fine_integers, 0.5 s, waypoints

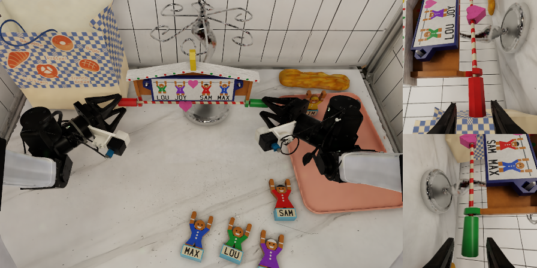R 460 -164 148, 68 71 -18, 25 0 97, 41. L 467 200 150, 70 -71 -3, -2 1 -100, 41. Camera 4 5 714, 56 -1 -83, -1 -100 1
45979,-16369,14821,9873,19239,17309,4096,46749,20001,14992,-7430,17907,-17517,4081

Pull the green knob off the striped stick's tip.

47037,-15573,14698,10057,19089,17331,4048,47619,18821,14554,-7631,18021,-17542,3992
